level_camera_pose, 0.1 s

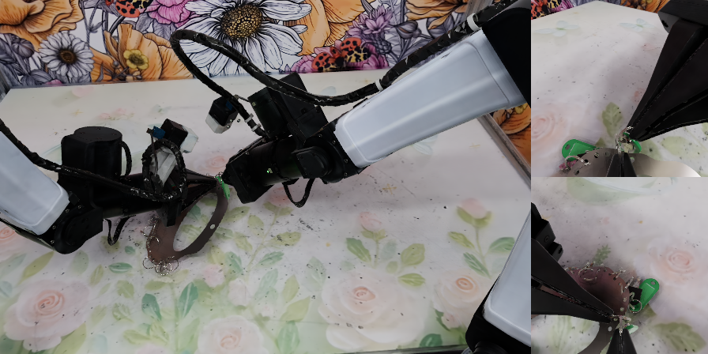R -69 440 442, -66 64 39, 59 12 80, 1. L -105 454 441, 80 34 49, 54 -6 -84, 2. Camera 512, -1 71 71, 100 2 0
R483610361434564539559512580001 L474613360580534549554494416002

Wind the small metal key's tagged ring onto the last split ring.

R485611363438564544566512574000 L474613360580534549554494416000
